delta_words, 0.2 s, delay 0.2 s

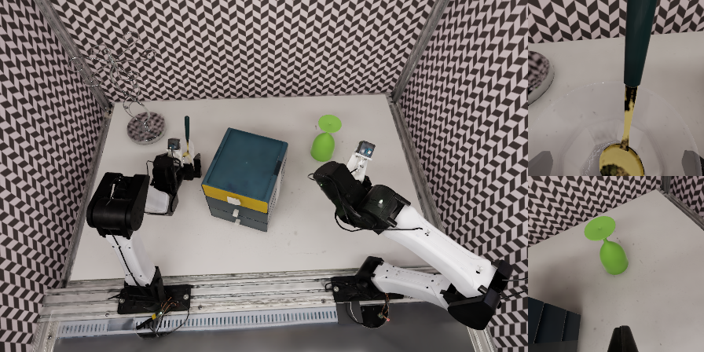R 207 709 423, 14 54 83, 93 21 -29, 0. L -269 916 603, 8 36 93, 100 0 -9, 94. Camera 971, 0 87 50, 100 0 0

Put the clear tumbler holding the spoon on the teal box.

R open 1 L left 3 away 12 tipaway 1 ccw 1
